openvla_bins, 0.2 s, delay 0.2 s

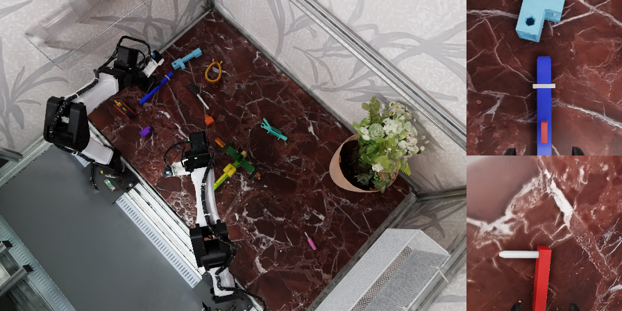R -152 34 1131, -32 5 95, -26 -96 -3, 30. L -306 -294 1190, 34 -18 92, 73 66 -15, 36. Camera 1166, 0 -21 -98

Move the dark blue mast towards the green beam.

128 128 128 128 128 128 82 132 127 134 128 128 128 100
